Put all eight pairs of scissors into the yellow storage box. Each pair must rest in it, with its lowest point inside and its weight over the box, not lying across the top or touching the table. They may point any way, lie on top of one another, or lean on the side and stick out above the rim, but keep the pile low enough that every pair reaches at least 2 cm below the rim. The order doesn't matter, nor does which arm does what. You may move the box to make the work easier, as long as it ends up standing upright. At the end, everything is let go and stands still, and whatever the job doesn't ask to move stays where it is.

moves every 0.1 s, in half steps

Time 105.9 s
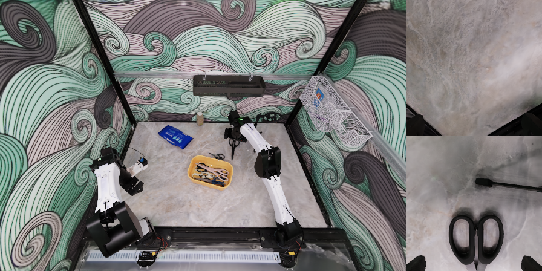C552 R553717412509593535598499478088 L419696325510599514579500439088

R505546522
R502538521506498503500
R500534513505498502500
R499534507
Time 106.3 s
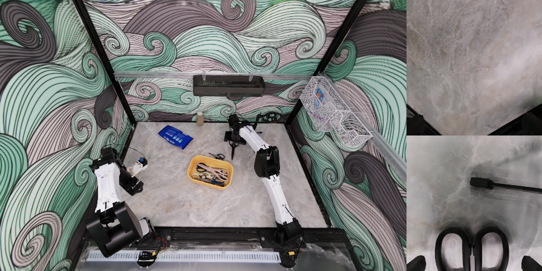C552 R554726413510593534597498477088 L419696325510599514579500439088

R497516511505496502500
R497508511506496503500
R498506505505496502500
R500510500
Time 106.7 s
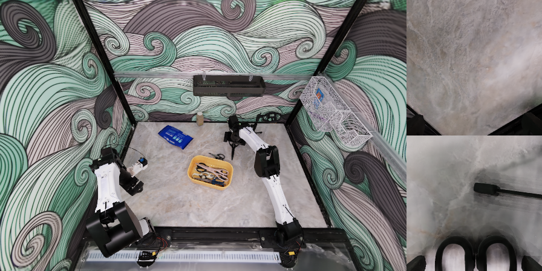C552 R554727415509592537597500477088 L419696325510599514579500439088

R502514492
R502518487
R501518486496496500492
R501520486494496501492
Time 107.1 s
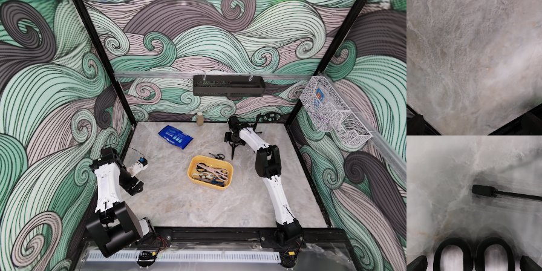C552 R554727415509591540597500477083 L419696325510599514579500439088

R500520484491496500460
R500520484492496502460
R500520484491496500460
R499520485491496500460
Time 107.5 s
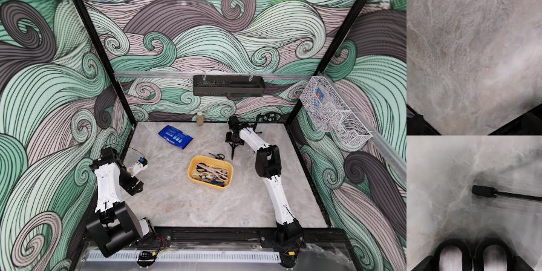C552 R554727415509591540597500477070 L419696325510599514579500439088

R500518484491496500460
R502502483490498499490
R503486480488498499490
R499454482493498499490
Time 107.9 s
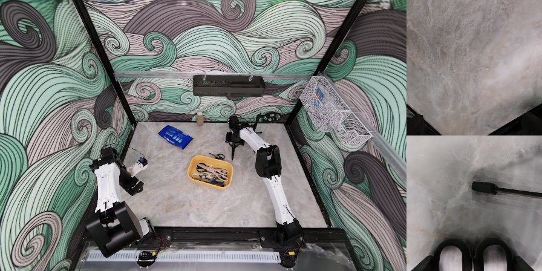C552 R554727413509593536598499478070 L419696325510599514579500439088

R498424488500500500490
R491396496510500501490
R481368503521500505490
R481372510523500506490
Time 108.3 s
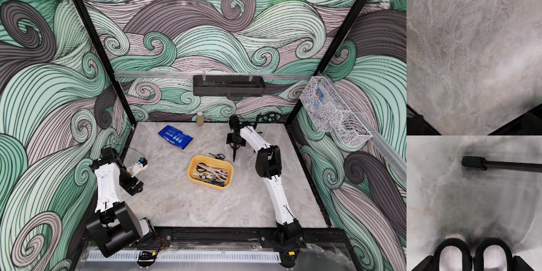C552 R555726409510595530598497479070 L419696325510599514579500439088

R485378519526502506490
R485394522526502506490
R485414522522502504490
R485420519521502505490
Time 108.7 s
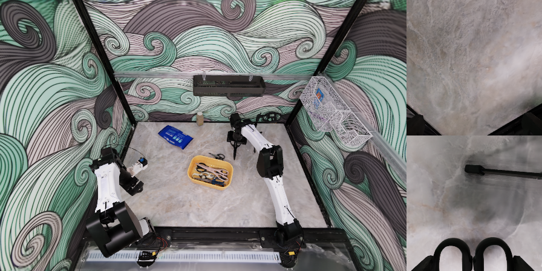C552 R555720409509594532598498479070 L419696325510599514579500439088

R485420519521502505490
R486424521521502505490
R492436518518502504490
R499464514512502501490
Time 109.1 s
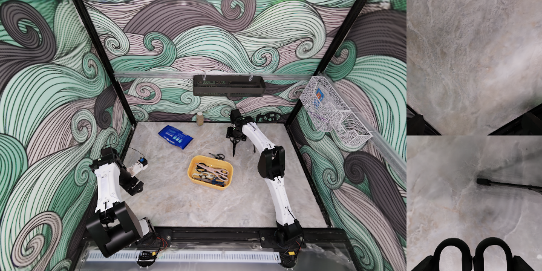C552 R553710411506592540598502479070 L419696325510599514579500439088

R504494507
R503514505
R502518504
R501518502
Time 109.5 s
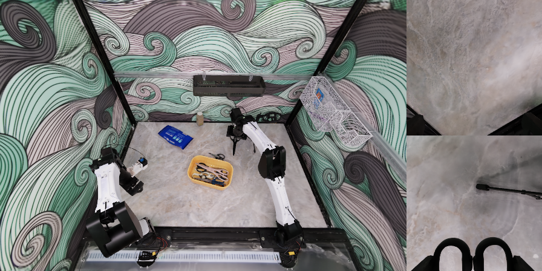C552 R553708411507591542598502478070 L419696325510599514579500439088

R501518502
R500518500
R502518499
R501518497
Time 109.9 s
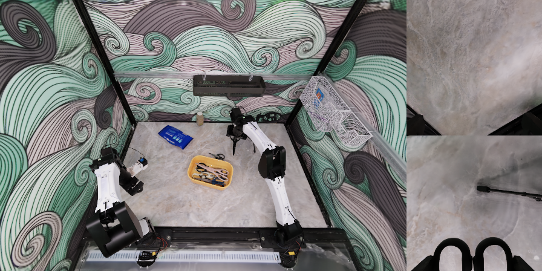C552 R553708412507590542598503478070 L419696325510599514579500439088

R501518497
R501518497
R501516497
R501510497
hold
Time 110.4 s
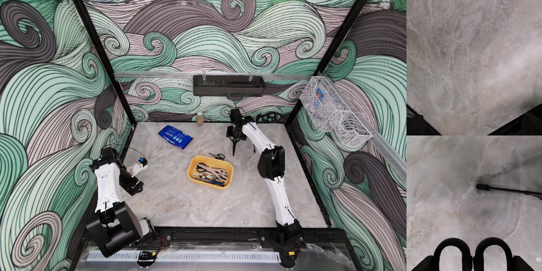C552 R553710412507591541598502478070 L419696325510599514579500439088

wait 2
R500480496500498500490
R497462495500496500490
R483442482500486500490
R470428473500476500490
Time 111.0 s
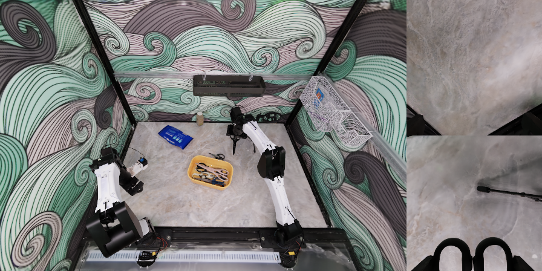C552 R553707412507591541598502480070 L419696325510599514579500439088

R452444449497466499490
R436442437498462501490
R426440431502460504490
R419436439508458507490
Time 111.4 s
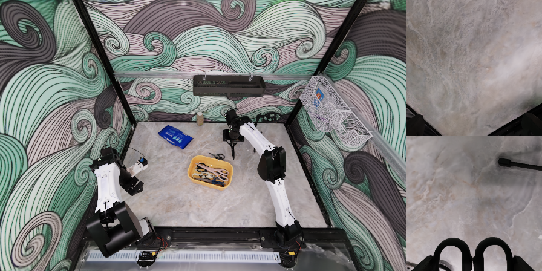C552 R545706401504593536600498496070 L419696325510599514579500439088

R420442445509460509490
R423448446509460509490
R424452448508462507490
R424454443508460507490
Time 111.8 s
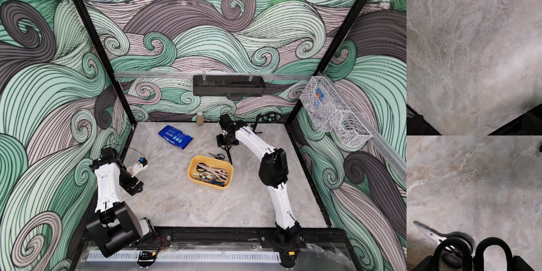C552 R535705393498594535599498512070 L419696325510599514579500439088

R424454443509460509490
R425454441507460510490
R424452443507462510490
R424452443507462510490
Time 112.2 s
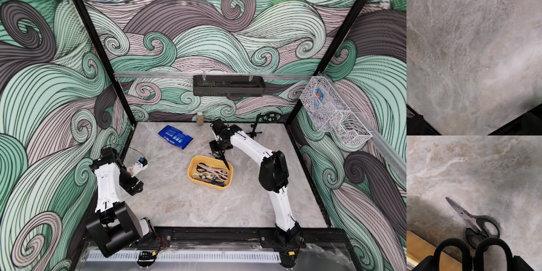C552 R524705383491594534595498530070 L419696325510599514579500439088

R424456439507462508490
R426458435507460508490
R426458435507460508490
R428458434505460509490
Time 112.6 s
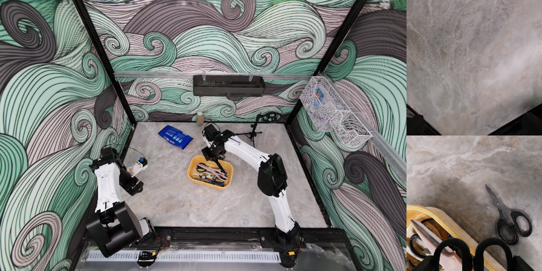C552 R513705373486594531588498547070 L419696325510599514579500439088

R427460437505462509490
R429466436505462509490
R436486441505462509490
R444504446502462508490
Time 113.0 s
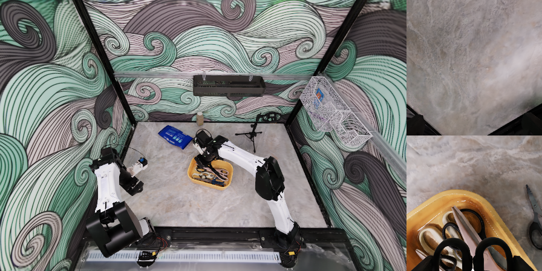C552 R502707363481594527577497564070 L419696325510599514579500439088

R460518467503464510490
R471520484506468511490
R478522494506472511490
R478514498506480511490
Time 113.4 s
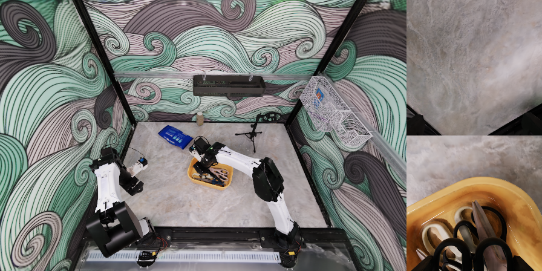C552 R500714359478595524568497573070 L419696325510599514579500439088

R479506502504486512490
R481504503504490512490
R487508500502494508490
R490510499501494506490
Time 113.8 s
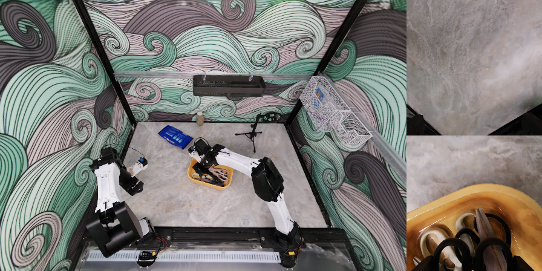C552 R498717360475593525566497575070 L419696325510599514579500439088

R490510499499494507490
R492514498498496505490
R494516497498496505490
R494516497497496504490
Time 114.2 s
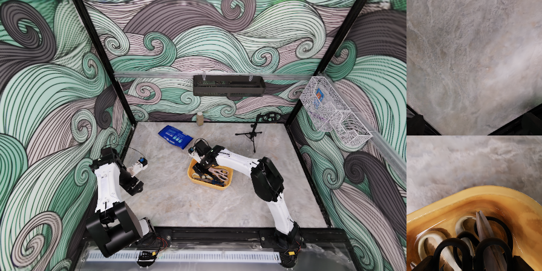C552 R498718360474593526566497575070 L419696325510599514579500439088

R494514497497496504515
R494508497497496504515
R495508496497496504514
R496508493496496502500
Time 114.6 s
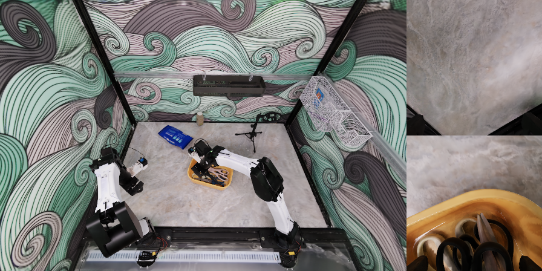C552 R497718360473593527566497575084 L419696325510599514579500439088

R498508492496496502500
R498508492496496502500
R499508494
R497504495
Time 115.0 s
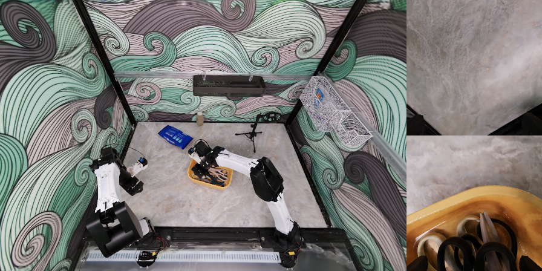C552 R497719360473593525565498576084 L419696325510599514579500439088

hold
hold
hold
hold
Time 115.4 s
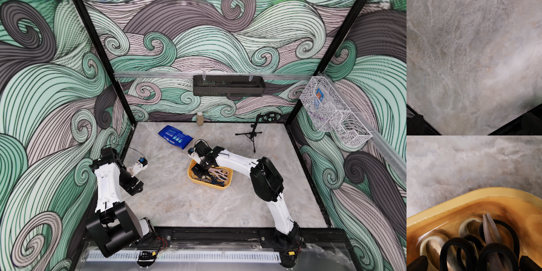C552 R497719359472593525564499577084 L419696325510599514579500439088

hold
R502484499
R503468501
R502430499499498498500
R500394500499496498500
R507374508499494498491
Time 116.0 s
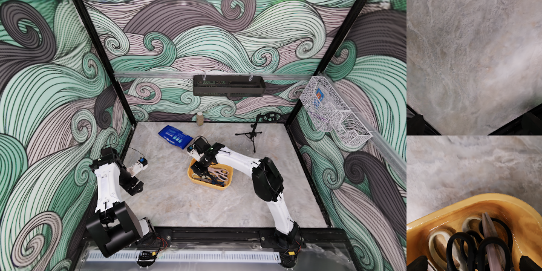C552 R496711360471593525563499578082 L419696325510599514579500439088

R522380506498492496491
R547414511493492492486
R569442522492492489491
R582472533490494490486
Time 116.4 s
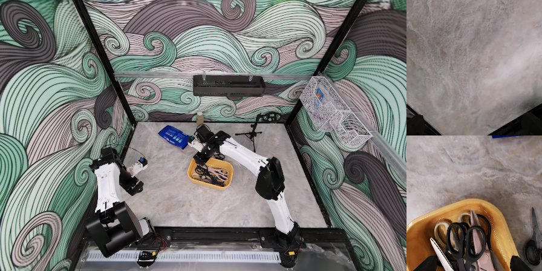C552 R500697365471593524560499580065 L419696325510599514579500439088

R582490538492492489491
R576508539493490490486
R569512540493488492491
R563514541494486494486
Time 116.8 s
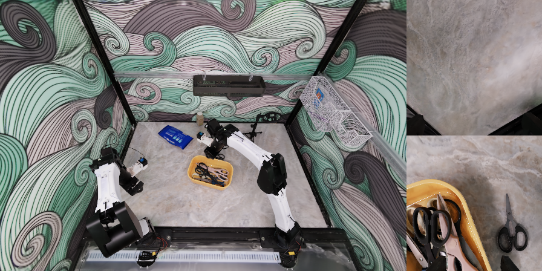C552 R512699372475595520559499581047 L419696325510599514579500439088

R560514545495486496490
R558518544498486496486
R557522542496488497491
R553528539498488496486
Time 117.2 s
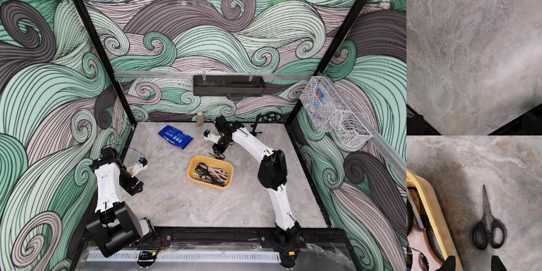C552 R522705380476596517555499583030 L419696325510599514579500439088

R551534540498488496490
R532520526499490498495
R524520523500490500491
R517518523501490502491
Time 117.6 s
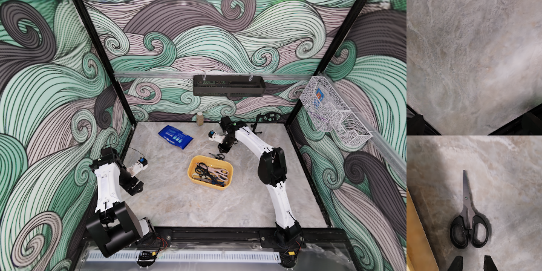C552 R529711384478597513552500586016 L419696325510599514579500439088

R515522524501492502495
R512516518
R510514515
R504510512504496503500
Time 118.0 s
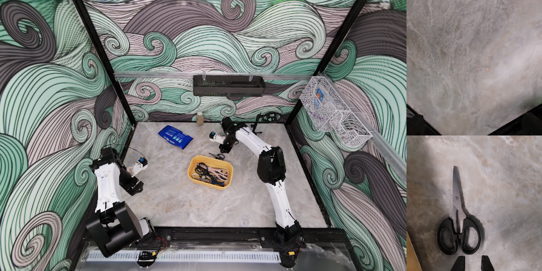C552 R531715387478597513549499587014 L419696325510599514579500439088

R502512508
R504518503
R506516503498498501500
R506516503
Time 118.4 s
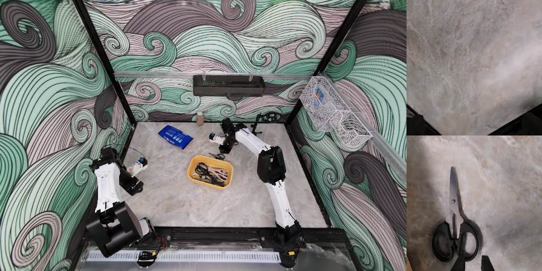C552 R531718388478597514548498588014 L419696325510599514579500439088

R508516502
R507516501
R506512499
R504506500
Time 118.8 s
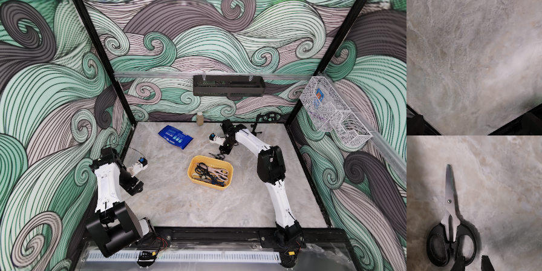C552 R531720388478597514547498588014 L419696325510599514579500439088

R504504500
R504502498
R505502497
R505502497
R505502497
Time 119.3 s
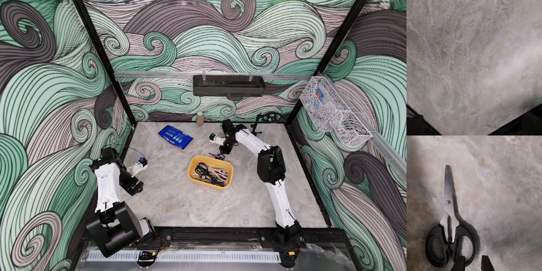C552 R532720388477596514548499588014 L419696325510599514579500439088

R504502498
R503502496
R500500496
hold
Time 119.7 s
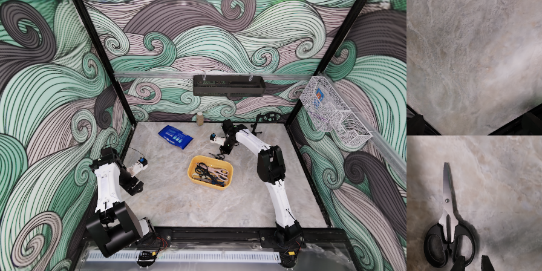C552 R532721388477597513548499588014 L419696325510599514579500439088

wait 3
R498496501
R498496501
R499500503
R500506504
R501514506
R501524506
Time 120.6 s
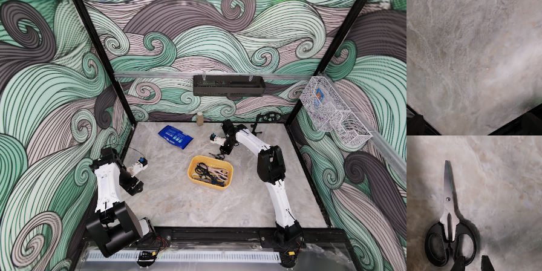C552 R532721388477597512548500588014 L419696325510599514579500439088

R500534504
R502542504
R501540502
R500532504
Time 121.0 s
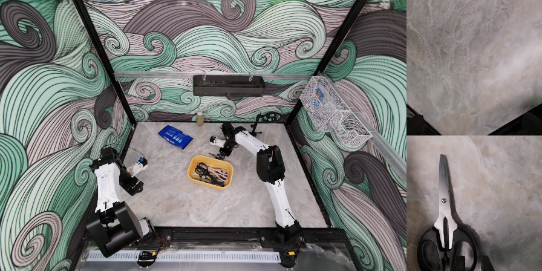C552 R532725387478597512548500588014 L419696325510599514579500439088

R502524504
R502522504
R504522500
R504518498
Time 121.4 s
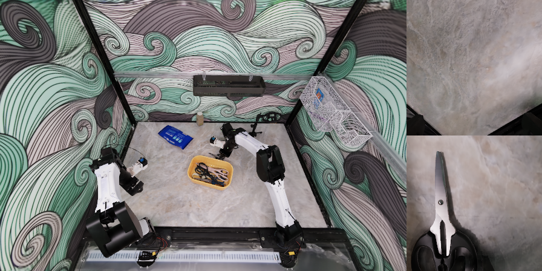C552 R532727387477597512548500588014 L419696325510599514579500439088

R504520495
R504520495
R504520495500502496495
R504520495498502496495
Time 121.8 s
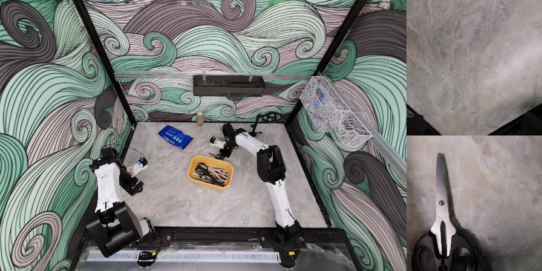C552 R532727387476596513548500588010 L419696325510599514579500439088

R507520496500502496494
R507520496500502496495
R507520496499502494495
R507520496499502494495
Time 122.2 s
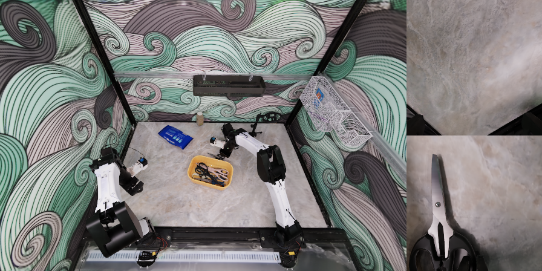C552 R532727387475596513548500588005 L419696325510599514579500439088

R510518497499502494495
R510518497499502494496
R510502493494502494505
R510486490493502492500
R511456487492502493500
R509426488494502494500
R501400502501500497500
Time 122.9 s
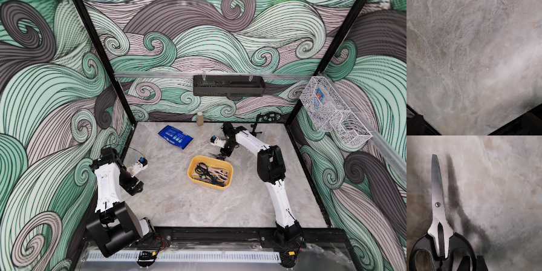C552 R533723386478597510548501588005 L419696325510599514579500439088

R496386509505500502500
R497412506
R501450497
R504480486
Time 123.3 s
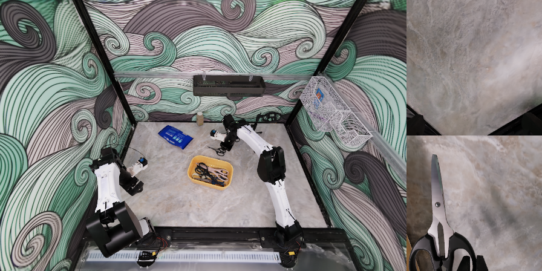C552 R532713388478597513548499588005 L419696325510599514579500439088

R502484492
R499482498
R498480501
R497482504
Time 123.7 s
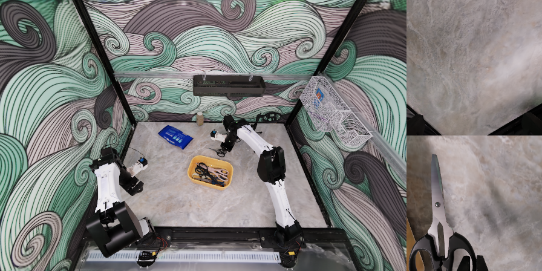C552 R533712387478597511548501588005 L419696325510599514579500439088

R497484504
R498488501
R500492500
R498492501
R498492501
R498492501
R498494501
R500494500
R501494502
R501494502
R498494501
R498496501
R498494501
R500496500
R500496500
R500496500
R497480499
R498464496
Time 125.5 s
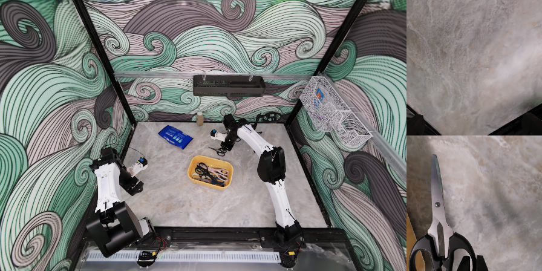C552 R533710388478597512548500588005 L419696325510599514579500439088

R492442486502494499500
R487432473500490500500
R479446448496486497500
R467462427495482498500
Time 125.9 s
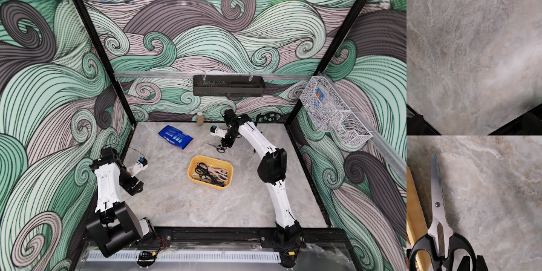C552 R531700386477596514546498589005 L419696325510599514579500439088

R458482414494480497500
R457500412494480497500
R455510420496482497500
R455512429499484498500
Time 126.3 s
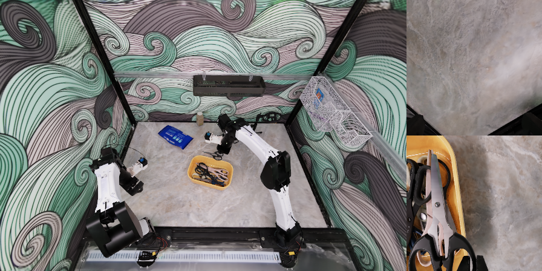C552 R525698373477597509537500593005 L419696325510599514579500439088

R452510433501484502500
R453506434501486502500
R453510434501486502500
R454516436501488502500
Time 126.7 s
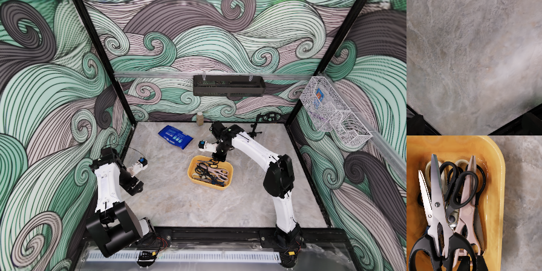C552 R517698359476597507526500596005 L419696325510599514579500439088

R461538444500488500500
R466556455500488500500
R478570476500490500500
R485570492501492502500
